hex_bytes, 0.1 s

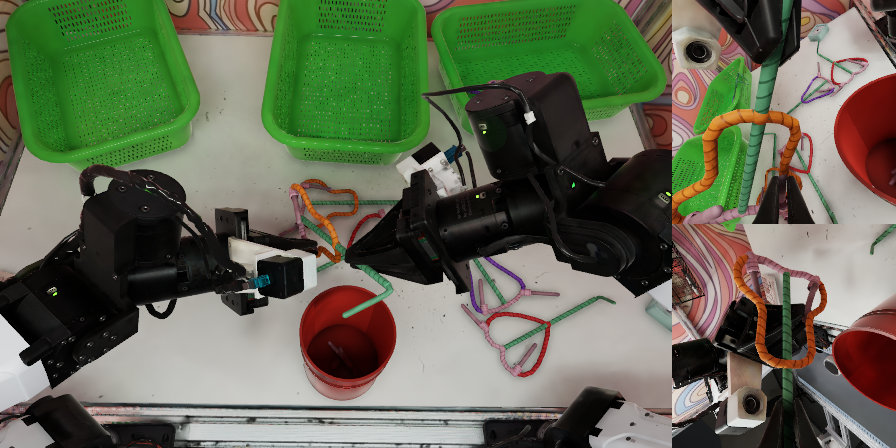R 37 417 178, -83 56 -4, 54 79 -29, 7. L -20 482 214, 87 38 32, 6 57 -82, 5. Camera 690, 3 89 45, 100 -3 0

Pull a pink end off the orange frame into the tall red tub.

8008008007FB80A7FDF437F48027FE7FF7EF7FAFDB
